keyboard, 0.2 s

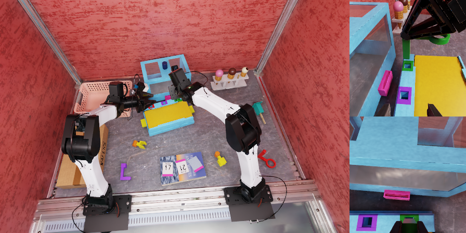R -6 733 618, -21 69 69, 95 -2 31, 13. L -130 747 567, 87 31 37, 39 2 -92, 34. Camera 887, -2 85 53, 100 2 0

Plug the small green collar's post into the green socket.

R> f1 x13 L> r2 w1 i1
